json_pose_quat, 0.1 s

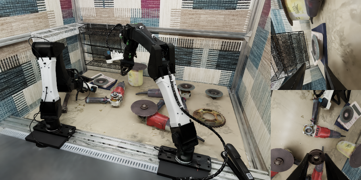R 321 62 215, 7 33 -94, 91 36 19, 39. L 405 327 69, 92 -26 -30, -27 16 -95, 46. Camera -531 -268 600, 84 26 -48, 29 -96 -1
{"right": {"position": [0.321, 0.062, 0.215], "rotation": [0.064, -0.542, -0.822, -0.160], "gripper": 0.039}, "left": {"position": [0.405, 0.327, 0.069], "rotation": [0.375, -0.461, 0.663, -0.455], "gripper": 0.046}}

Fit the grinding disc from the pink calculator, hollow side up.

{"right": {"gripper": 0.000}, "left": {"position": [0.418, 0.322, 0.052], "rotation": [0.356, -0.462, 0.672, -0.456]}}
